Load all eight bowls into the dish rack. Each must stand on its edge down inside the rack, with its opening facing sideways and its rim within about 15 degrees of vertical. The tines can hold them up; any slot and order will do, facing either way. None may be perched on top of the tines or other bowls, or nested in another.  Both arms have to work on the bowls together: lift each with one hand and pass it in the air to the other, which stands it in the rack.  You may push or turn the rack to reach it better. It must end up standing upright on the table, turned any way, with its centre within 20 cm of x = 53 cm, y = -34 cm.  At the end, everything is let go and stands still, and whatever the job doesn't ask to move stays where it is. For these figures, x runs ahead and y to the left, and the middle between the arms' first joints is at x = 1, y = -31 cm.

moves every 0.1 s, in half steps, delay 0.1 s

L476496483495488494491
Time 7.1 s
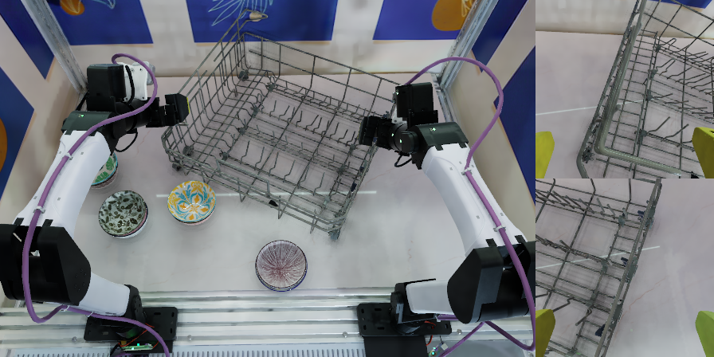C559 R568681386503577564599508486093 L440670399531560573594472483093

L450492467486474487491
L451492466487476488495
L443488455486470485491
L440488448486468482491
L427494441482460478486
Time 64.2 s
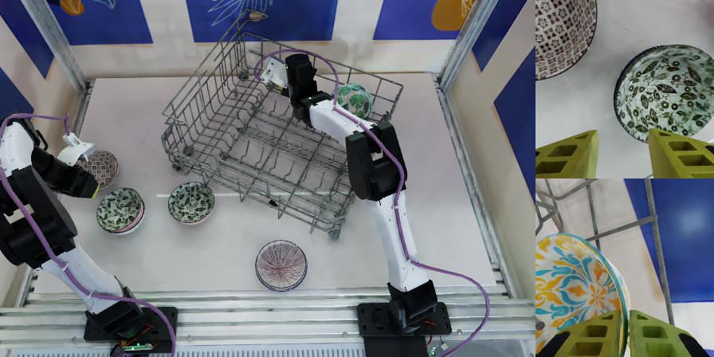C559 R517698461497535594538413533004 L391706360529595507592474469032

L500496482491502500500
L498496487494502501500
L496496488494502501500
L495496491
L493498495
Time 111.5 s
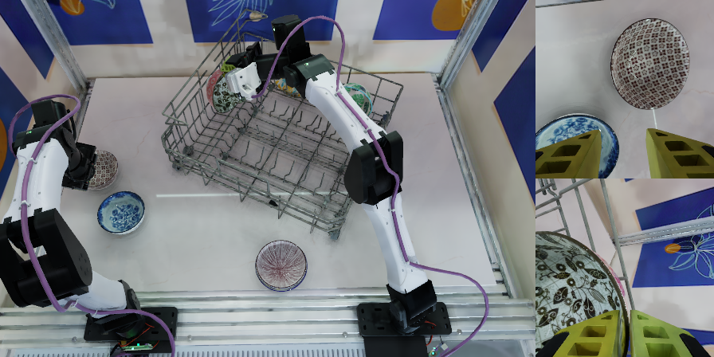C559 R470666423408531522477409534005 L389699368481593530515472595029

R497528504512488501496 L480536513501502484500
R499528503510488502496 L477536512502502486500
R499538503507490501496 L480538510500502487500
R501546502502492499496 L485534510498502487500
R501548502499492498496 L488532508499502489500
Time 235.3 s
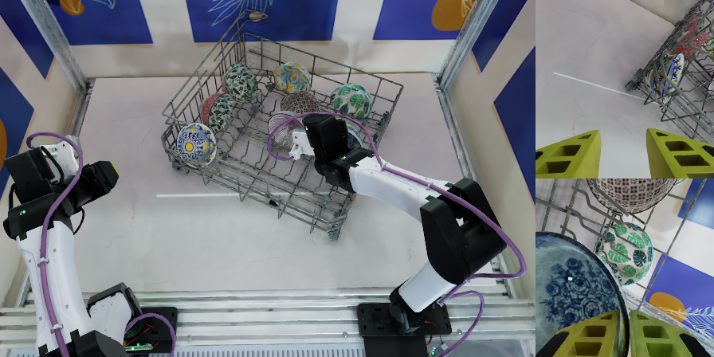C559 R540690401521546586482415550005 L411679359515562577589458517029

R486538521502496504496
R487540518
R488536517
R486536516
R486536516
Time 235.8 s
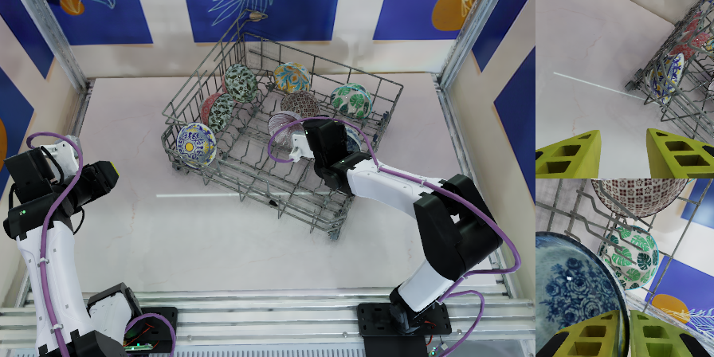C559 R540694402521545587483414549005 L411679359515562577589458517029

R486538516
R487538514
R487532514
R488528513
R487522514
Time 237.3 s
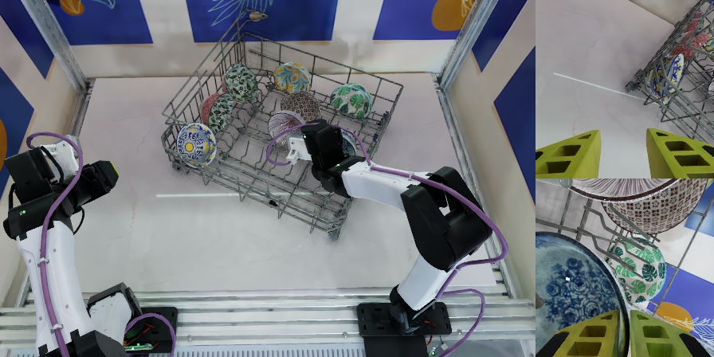C559 R538699404518545587483414548005 L411678359515562577589458517029

R502504499
R504504498
R504504498
R503504496
R504504498
R502504499
R502502499499500498520
R502500499499500498520
R496498493499500498517
R488494486
R473482464
R462470443
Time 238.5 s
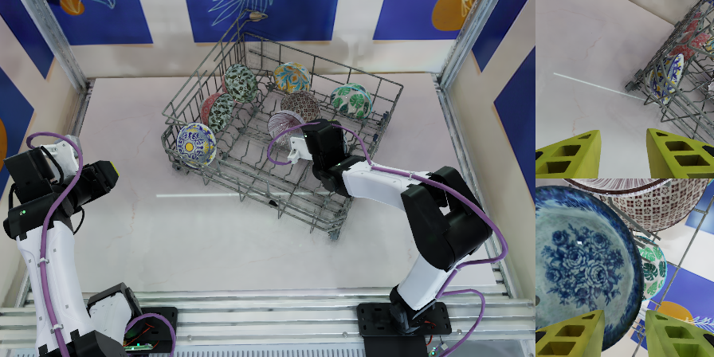C559 R539699404519545587483414548026 L411678359515562577589458517029

R460464439
R465450448499506516500
R472442463498514532500
R469442475496518545500
R465444480496520554500
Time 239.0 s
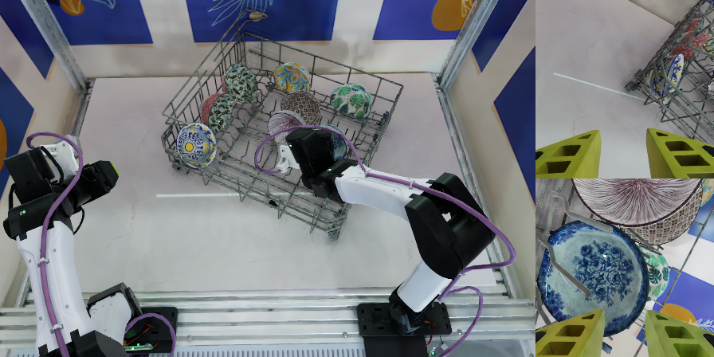C559 R532697396517549585487415552026 L411678359515562577589458517029

R463454481492520556500
R461464477491520556500
R458468479489520557500
R458474479487518558500
R456482480486520556500
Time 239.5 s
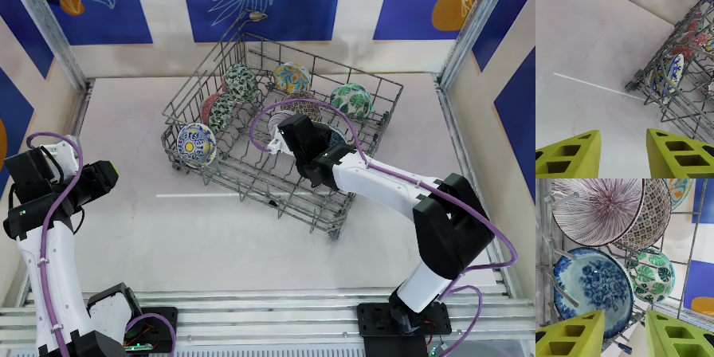C559 R527691396513556582521418553026 L411678359515562577589458517029

R456488480485520555500
R455490482482522554500
R452494482482522552500
R451494482482522552500
R452496482481524550500
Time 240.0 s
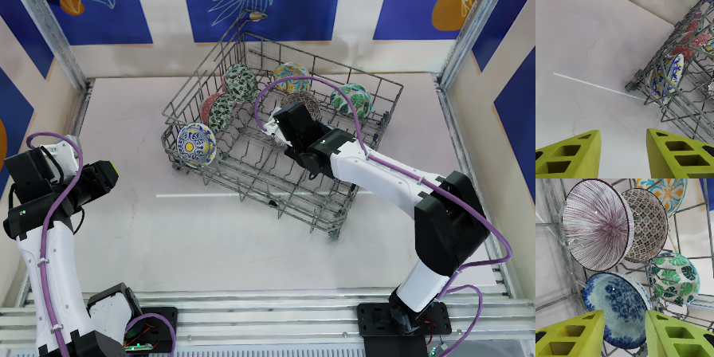C559 R521689395505564577553433552026 L411678359515562577589458517029

R452496482481524550500
R451494482481524550500
R450494481481526550500
R448492482481526550500
R446492482481526550500
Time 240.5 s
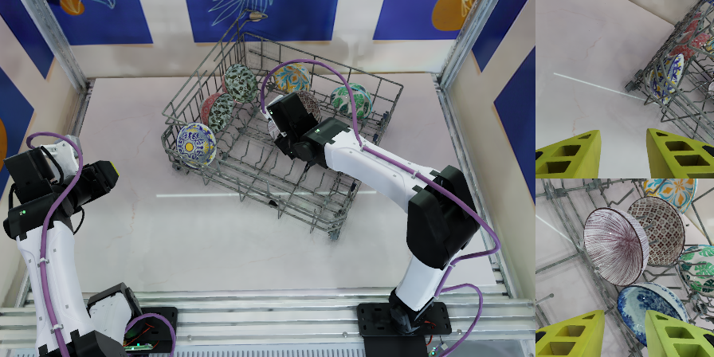C559 R515689395498571571578457546026 L411678359514562577589458517029

R446492482480526548500
R445492485480526548500
R444492483480528548500
R444494483478528549500
R443492484477528548500
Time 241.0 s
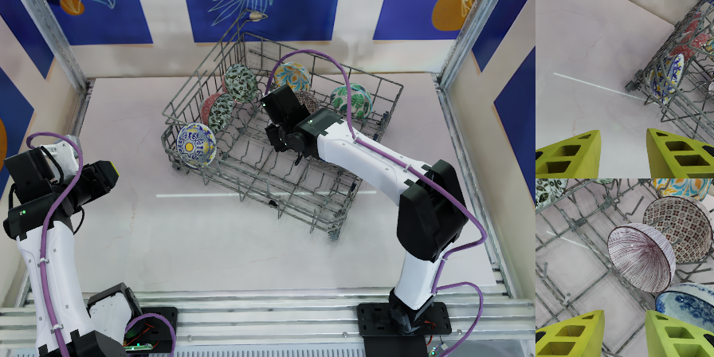C559 R508689396489575566593485532026 L411678359514562577589458517029

R441492485477528548500
R439492486477528548500
R438494484477526548500
R437494487476526546500
R436494488476526546500
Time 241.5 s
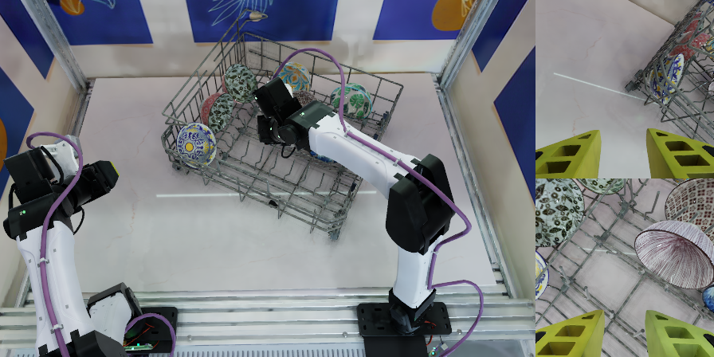C559 R500689397480577561598514514026 L411678359514562577589458517029

R434492489476526546500
R433494487476526546500
R431492488477526548500
R427492490475526548500
R423488494478526549500
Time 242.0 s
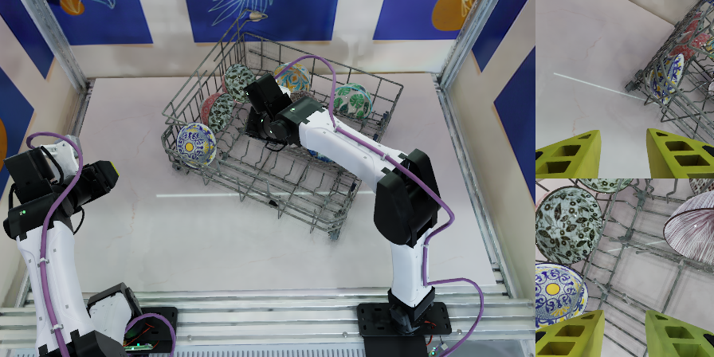C559 R491690398471578556592539492026 L411678359514562577589458517029

R419484499478526549500
R417482500479526551500
R413482501480524553500
R411482501480524553500
R411482501479522551500
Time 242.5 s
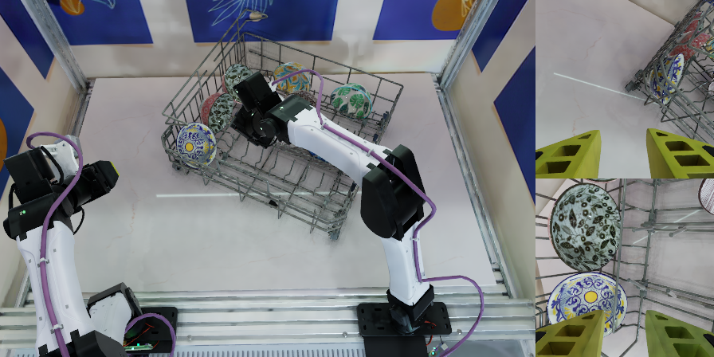C559 R481692400461577552575558469026 L411678359514562577589458517029

R415480501482518548500
R425480498485514541500
R433478496489510535500
R437478496490506530500
R441476494493504526500
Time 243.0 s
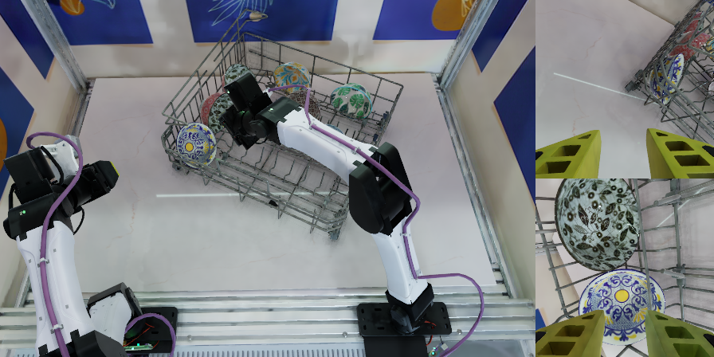C559 R472693402453573550556568453026 L411678359514562577589458517029

R445478494494502523500
R449480492496502522500
R449480492495500521500
R451480491495500521500
R456480489497498517500
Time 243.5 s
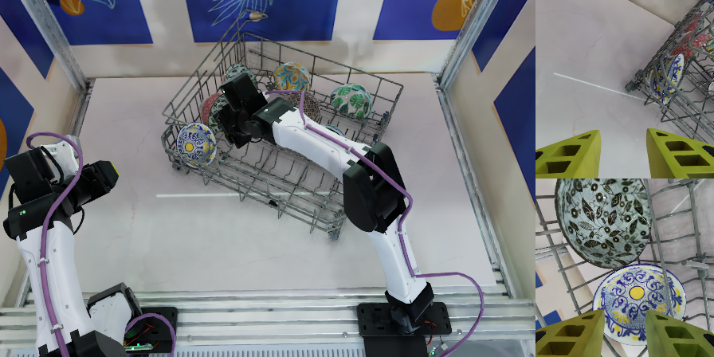C559 R468694403449570549547571447026 L411678359514562577589458517029

R462480488500496513500
R466478486501494511500
R469482487502494508500
R470482486501494506500
R470482486501494506500
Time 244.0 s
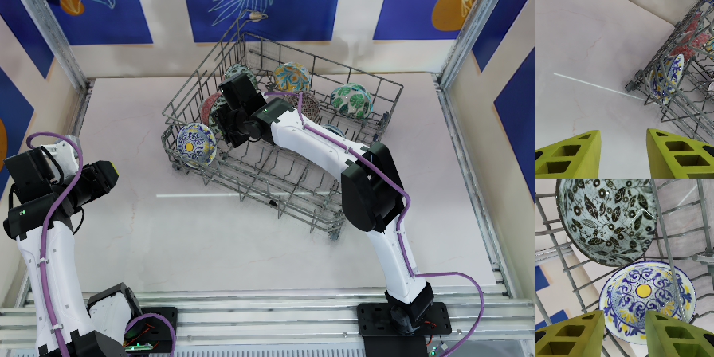C559 R466693403447569549544572446026 L411678359514562577589458517029

R473484487501494506500
R483490493500496504500
R495496498
hold
hold
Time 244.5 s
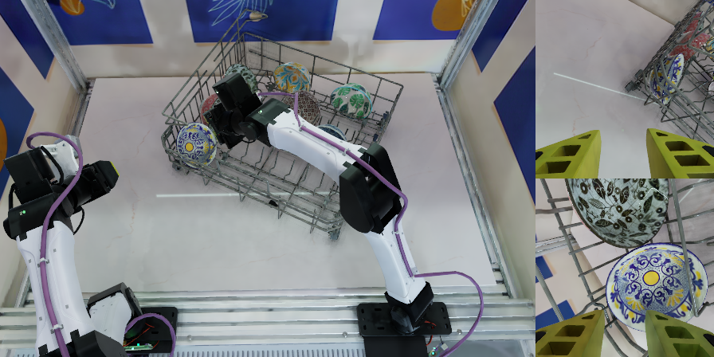C559 R462691401444567548543573447026 L411678359514562577589458517029

R502500504
R502500504
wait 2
R489504505498502505500
R481508507496504509500
R475510508495504512500
R477508507494506510500
R478504505494504510500
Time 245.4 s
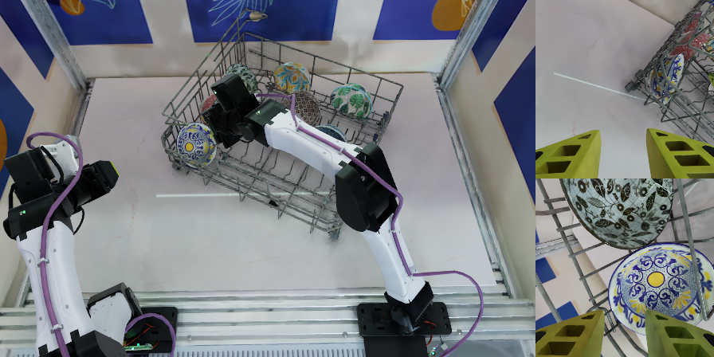C559 R460693403442566547540574445026 L411678359514562577589458517029

R477500503495504512500
R478500500496504511500
R477502498496502509500
R479502497496502506500
R485500497
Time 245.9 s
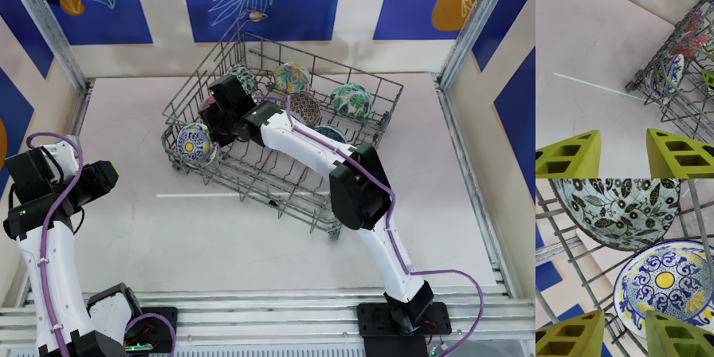C559 R457694404440565547534574442026 L411678359514562577589458517029

R490498494
R493498495
R493498495
R493500495
R495502494
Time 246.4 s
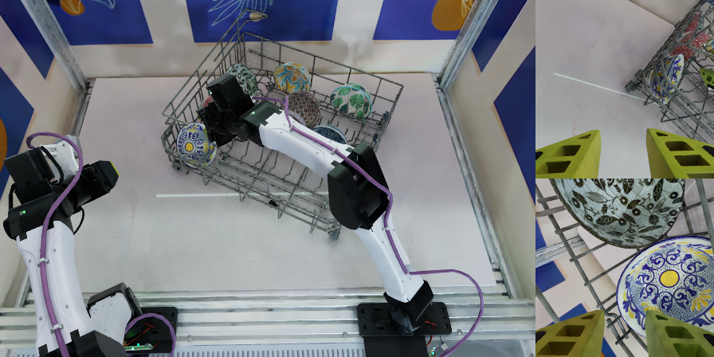C559 R456693404440564547532574441026 L411678359514562577589458517029

R495502496
hold
hold
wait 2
R481518512493506504500
R463534524487514505500
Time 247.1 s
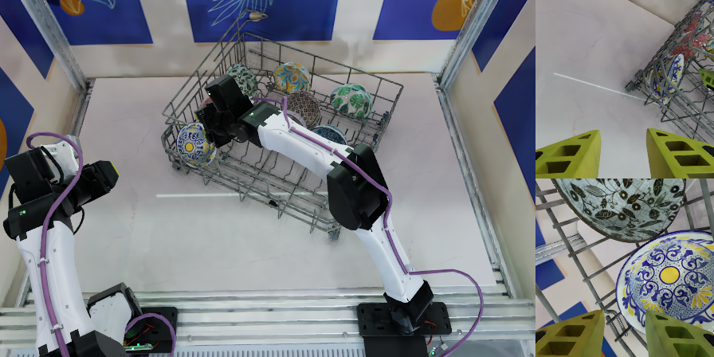C559 R455693404439564547532574441026 L411678359514562577589458517029

R455544527487512502500
R466554517487508497500
R484550508489506492500
R494540510491506491500
R504524507494506492500
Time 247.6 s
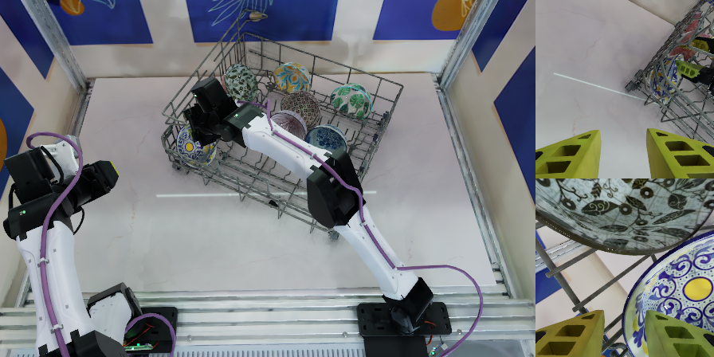C559 R445700409437562547526574437026 L411678359514562577589458517029

R511520499495504491500
R513516498495504491500
R513514498496504493500
R513514498496504493500
R513514498498504492495
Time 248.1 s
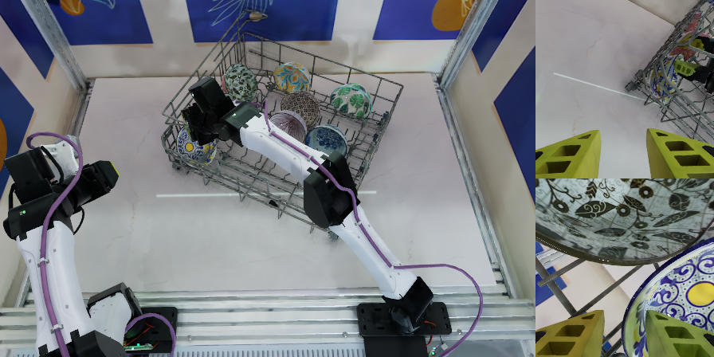C559 R444701410438563547526573436026 L411678359514562577589458517029

R513514498498504492495
R513512498498504492492
R509510500497502495495
R506506499
R504504498
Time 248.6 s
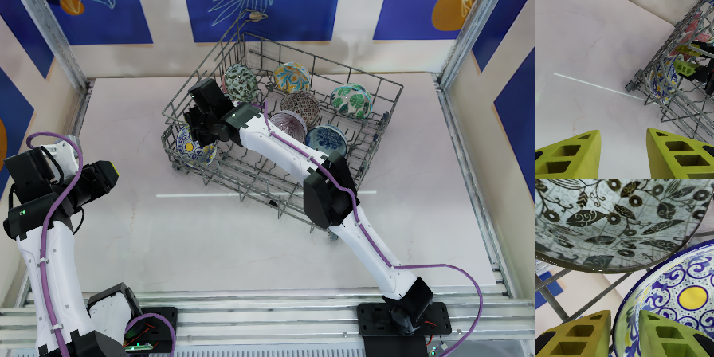C559 R445702410440565547527571435017 L411678359514562577589458517029

R501500502
hold
R501500502500500500495
R501500502500500500495
R500500500500500500494
R502502499500500500494
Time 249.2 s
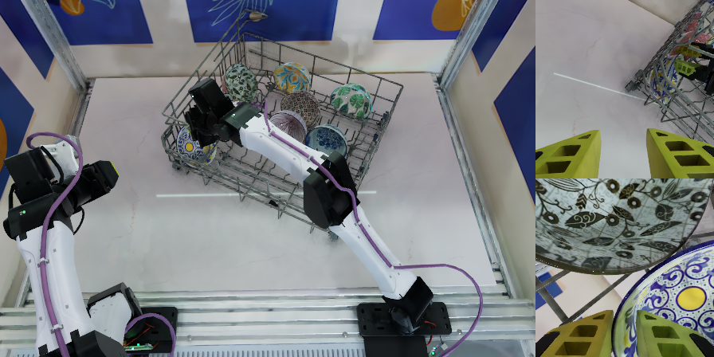C559 R446702410441565547527571435014 L411678359514562577589458517029

R500502500500500500495
R500502500500500500495
R504494498500496504506
R504486495500494509500
R509482491500490513500
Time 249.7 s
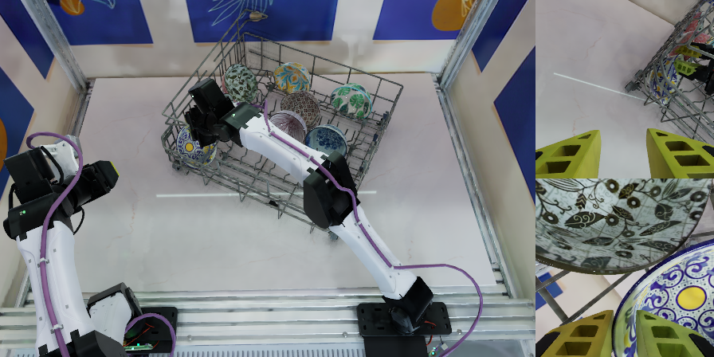C559 R445702410440565547526571435013 L411678359514562577589458517029

R509476487500488518500
R512470485499484521500
R516468483499482521500
R517470480499480521500
R516470478501478520500
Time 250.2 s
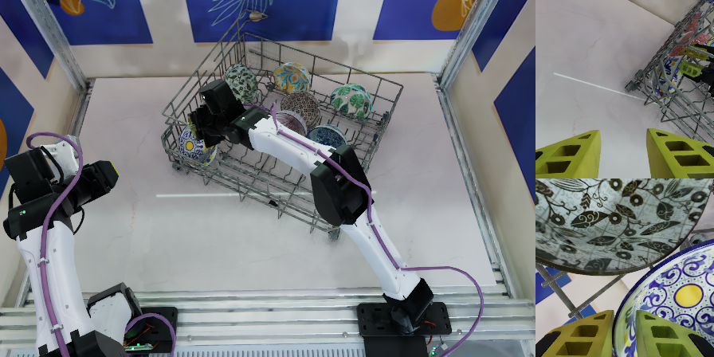C559 R448700409432558545522574437013 L411678359514562577589458517029

R513470478500476518500
R513472478502476517500
R511476477503476514500
R511478478505476513500
R510480479504478512506
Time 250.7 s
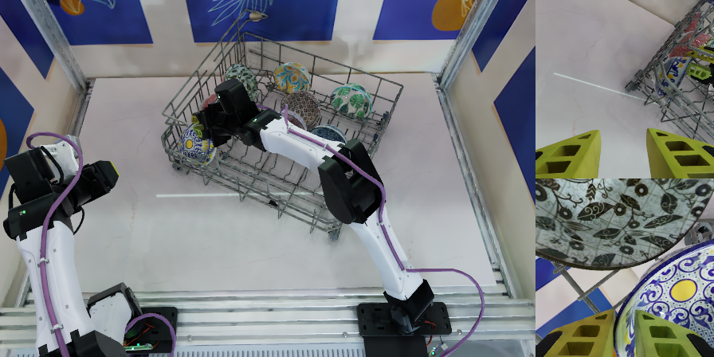C559 R449698408423550539519577439011 L411678359514562577589458517029

R510482479505480509500
R508484480504484507500
R506486481505488504500
R505486484504490503500
R505488484503490501500
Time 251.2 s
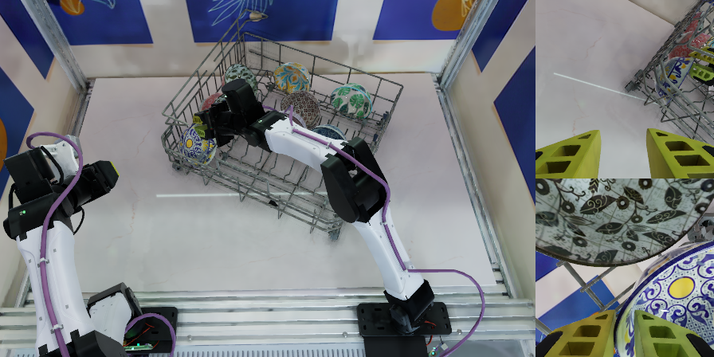C559 R450698407419546535519578440011 L411678359514562577589458517029

R505488484503490501500
R503488485503492501500
R503490487502494499500
R501494493
R500498496499498498506
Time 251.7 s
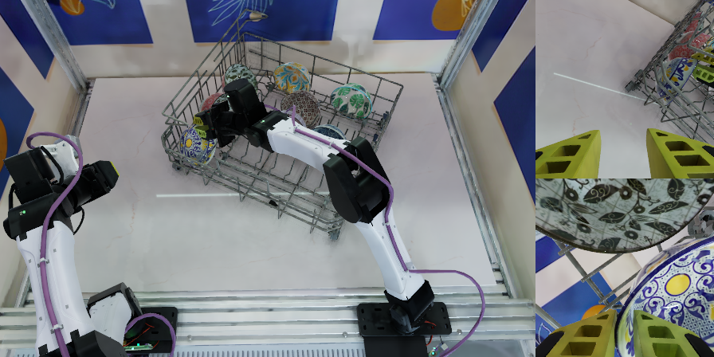C559 R451696406417545533520579443010 L411678359514562577589458517029

R501498497
hold
hold
hold
hold
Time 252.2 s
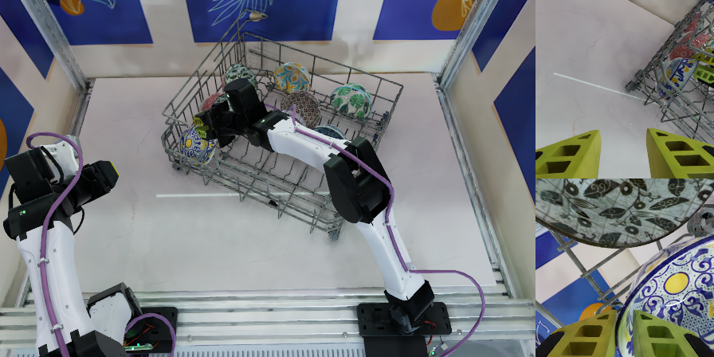C559 R451696405417545532521579443009 L411678359514562577589458517029

R500496500
R498492501
R498488501
R500486500
R502486499
R504488498
R504488498501502502506
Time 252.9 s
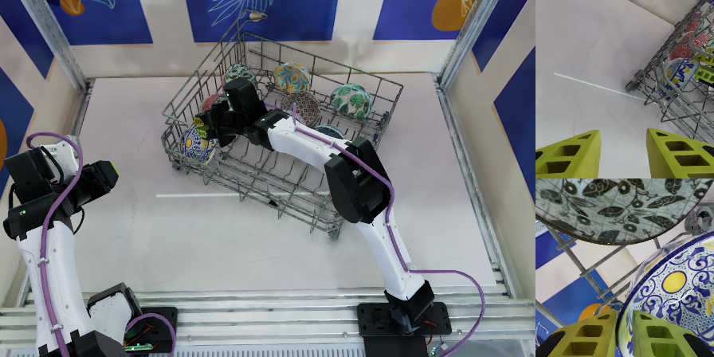C559 R451696405417547531522578442008 L411678359514562577589458517029

R502488499
R501490502
R499490503
R499490503
R499490503
R499490503
R499490503
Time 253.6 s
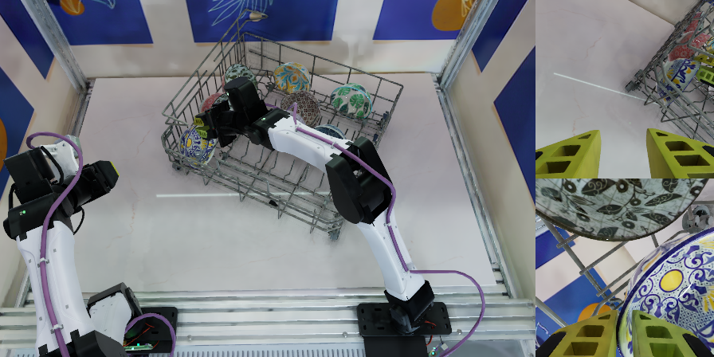C559 R452695404418547531523578441008 L411678359514562577589458517029

R498492505
R498492505
R498492505
R498492505
R498492505502502504506
R495490507502500504490
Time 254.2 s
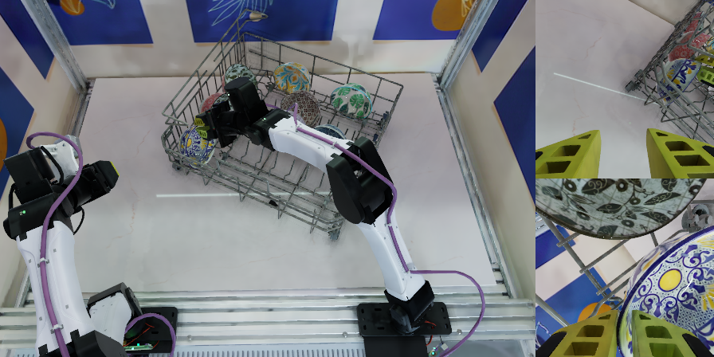C559 R452695404417547531523578441007 L411678359514562577589458517029

R492486506
R490486507505500506495
R487486509507500510500
R487486509507500510500
R488484511507500510500
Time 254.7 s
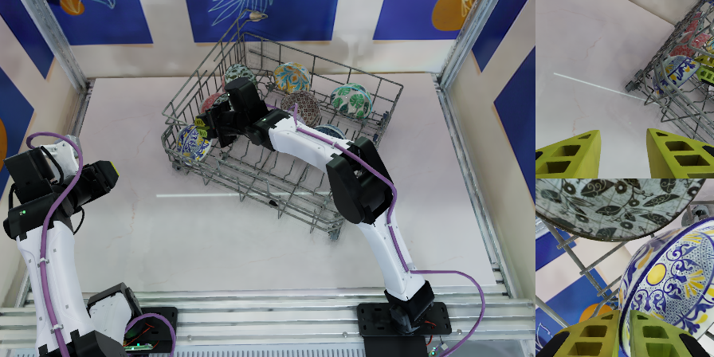C559 R452695404418547532522578441005 L411678359514562577589458517029

R489484510506500508496
R489484510506500508496
R489486510508500507496
R489484510508500507496
R489486510508500507496
R491488509505500506496
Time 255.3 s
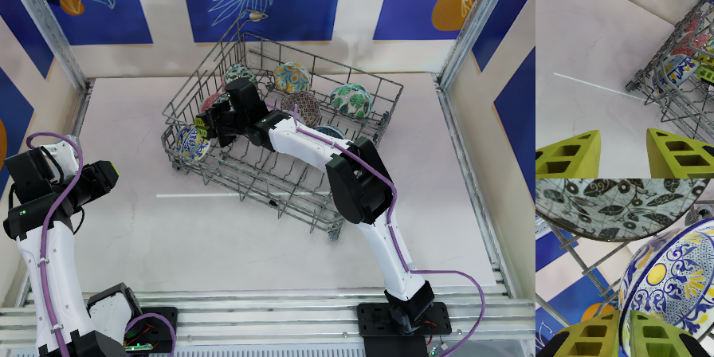C559 R451695405417545532520579442005 L411678359514562577589458517029

R493492508
R495496507
R494496505
R494496505
R496496505
R496494505
R496494505
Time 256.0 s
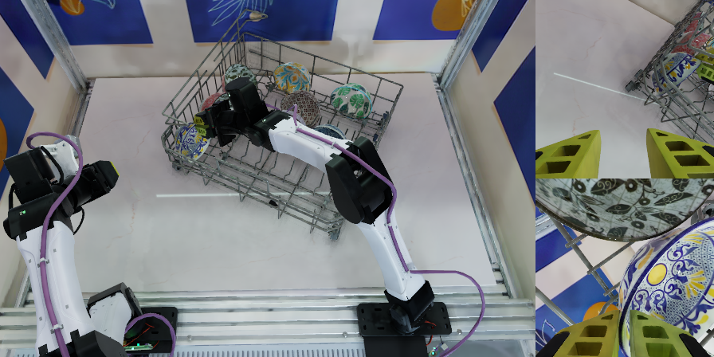C559 R451695405416544533519579442005 L411678359514562577589458517029

R496492505
R496490505
R496488505
R497488504
R496486502
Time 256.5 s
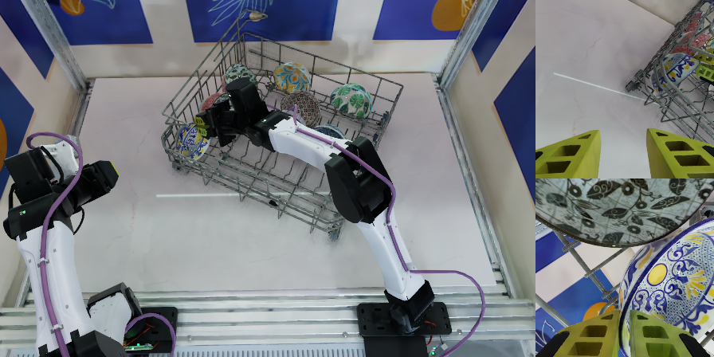C559 R451695405416544532519579442005 L411678359514562577589458517029

R496486502
R496490502504494503496
R498494501504488503496
R498500501504490503496
R497504499505492502496
R497504499506494499496
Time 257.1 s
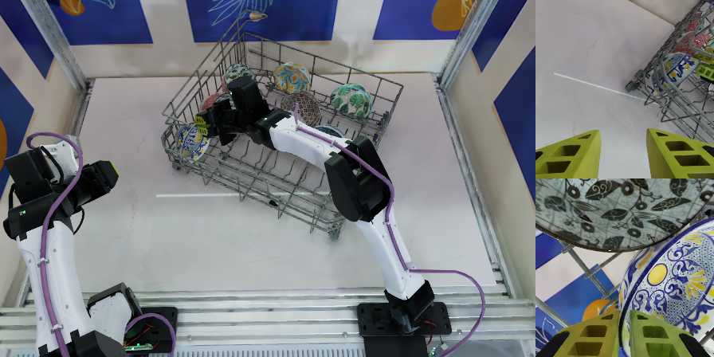C559 R451695406415543529520579441005 L411678359514562577589458517029

R497510499506496499496
R497516499506496499496
R497514499506496499496
R498514501506498499496
R497514499506498499496
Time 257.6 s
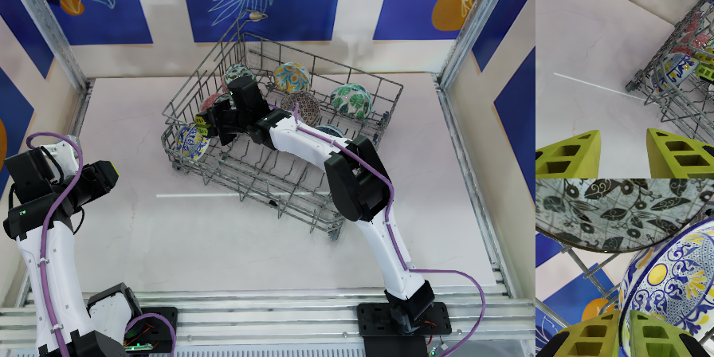C559 R451696406414543529520579442005 L411678359514562577589458517029

R497514499506498499496
R497514499506496499496
R497514499506496499496
R497514499506496499496
R497514499506498499496
R497514499506498499496
R497514499506498499496
R497514499506498499496
R497514499506498499496
R497514499505498497496
R499514498505498497496
R497514499506498499534
R497514499506498499534
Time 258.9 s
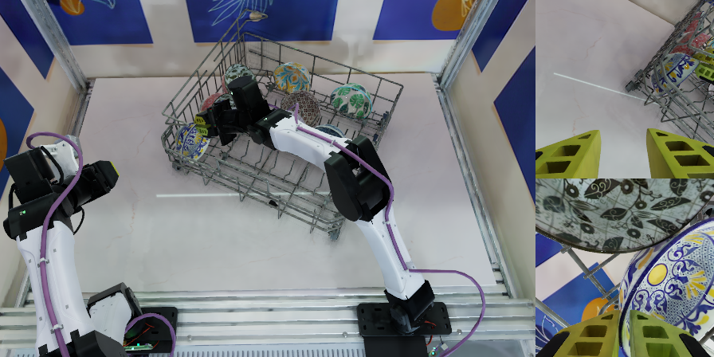C559 R451695406414542529520579443010 L411678359514562577589458517029

R502520495502498495523
R507540487492498488500
R511548486488498486500
R512548487486500487500
R520542483486500487500
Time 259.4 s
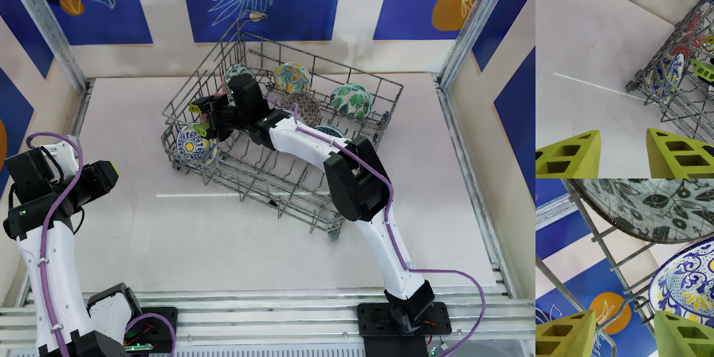C559 R449691407412536531516585449038 L411678359514562577589458517029

R528532481486500487500
R547512474487500488500
R564478472492500493500
R559440479507504496500
R549400495528508502500
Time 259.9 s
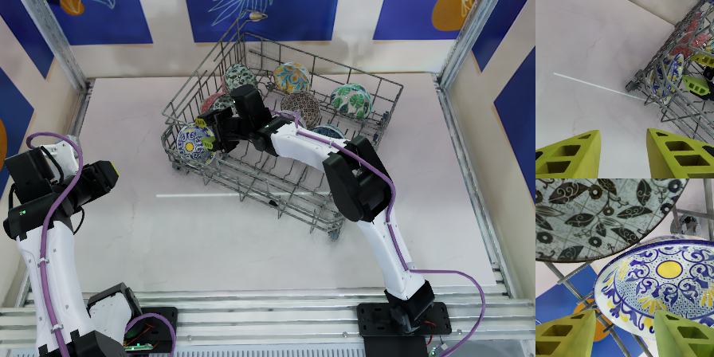C559 R453701403415545528523579444038 L411678359514562577589458517029

R531384509542510503494
R522396513548514502494
R513406520550516501493
R506412521550516501500
R497404521553516502500
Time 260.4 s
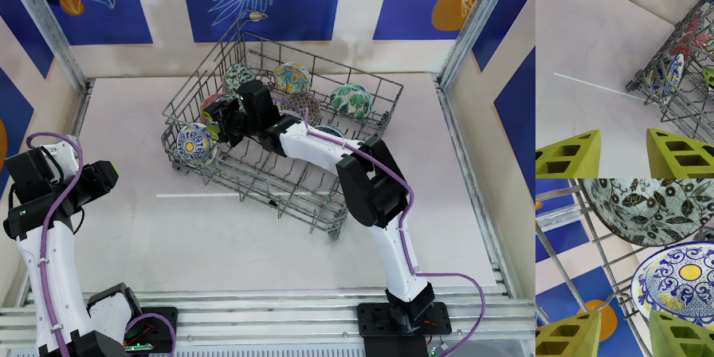C559 R457691406418539541522589460030 L411678359514562577589458517029

R495396525554518504500
R489390535554520504500
R483382542553522507500
R488394538542516508500
R494424528529512508500
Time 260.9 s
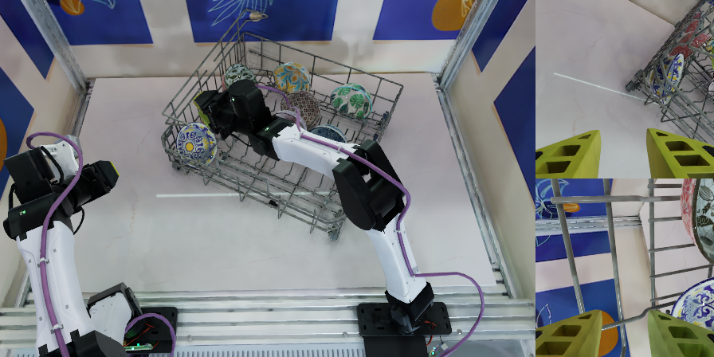C559 R453680410422526556521596484029 L411678359514562577589458517029

R505470518513508503500
R506490512504506500500
R505490509
R504486507
R504486507
